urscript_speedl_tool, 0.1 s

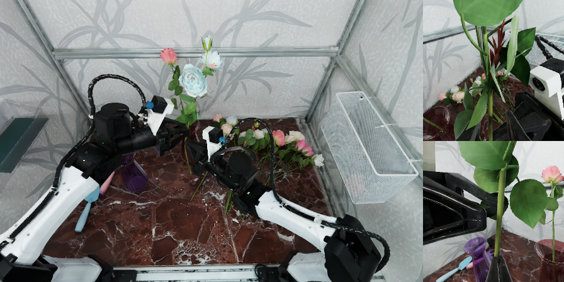R -71 534 423, -76 -14 63, 60 21 77, 0. L -81 474 428, 86 21 47, 49 -4 -87, 30. Camera 882, 0 78 63, 100 0 0

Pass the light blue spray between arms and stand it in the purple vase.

speedl(in_tool([0.000, 0.000, 0.000, 0.00, 0.00, 0.00]), a=5) # right
rq_move(255) # right
speedl(in_tool([-0.008, -0.005, 0.038, 0.02, -0.02, -0.02]), a=5) # left
rq_move(186) # left
